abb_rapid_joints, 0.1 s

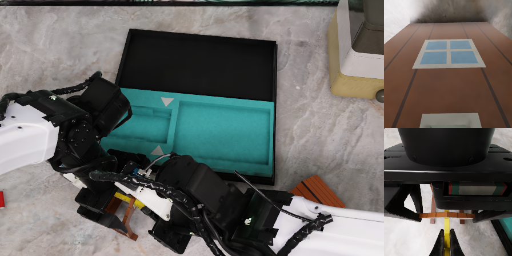R joints 61 92 46 2 -3 -2, 190 66 96, 30 66 -69, 91 -42 0, 6. L joints -31 95 58 -51 27 -95, 203 94 73, -20 -41 -89, 90 -44 0, 79. Camera -24 -11 731, 50 1 -87, 1 -100 -1
T_ROB_R: MoveAbsJ [61.1,91.6,45.9,1.7,-2.8,-2.1], vmax, fine, tool0;
T_ROB_R: g_MoveTo 5.8;
T_ROB_L: MoveAbsJ [-30.5,95.2,57.6,-50.6,27.3,-95.3], vmax, fine, tool0;
T_ROB_L: g_MoveTo 78.9;

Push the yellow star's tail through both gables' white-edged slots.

T_ROB_R: MoveAbsJ [61.6,92.6,46.6,1.3,-1.9,-1.8], vmax, fine, tool0;
T_ROB_R: g_MoveTo 0.0;
T_ROB_L: MoveAbsJ [-30.7,95.2,57.3,-50.5,28.2,-94.7], vmax, fine, tool0;
T_ROB_L: g_MoveTo 37.5;
